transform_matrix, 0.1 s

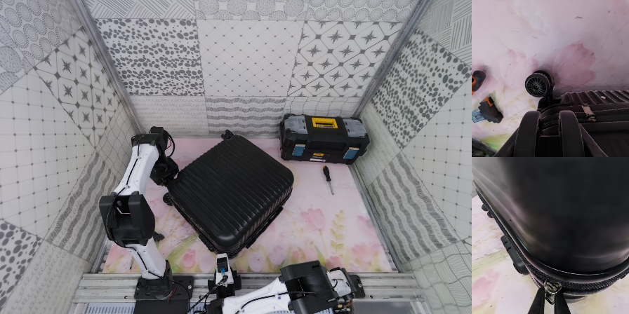R 68 96 97, 93 12 -34, 13 -99 0, 8. L 355 328 166, 7 5 -100, 70 -72 1, 45. Camera -106 62 887, 62 -1 -78, -1 -100 1
right matrix: 0.333 0.131 0.934 0.068 0.047 -0.991 0.122 0.096 0.942 0.003 -0.336 0.097; gripper: 0.008
left matrix: 0.713 0.697 0.072 0.355 0.695 -0.717 0.054 0.328 0.089 0.012 -0.996 0.166; gripper: 0.045

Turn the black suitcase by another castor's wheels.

right matrix: 0.373 0.114 0.921 0.068 0.056 -0.993 0.100 0.103 0.926 0.015 -0.377 0.094; gripper: 0.000
left matrix: 0.822 0.562 0.091 0.373 0.558 -0.827 0.066 0.326 0.112 -0.003 -0.994 0.162; gripper: 0.000
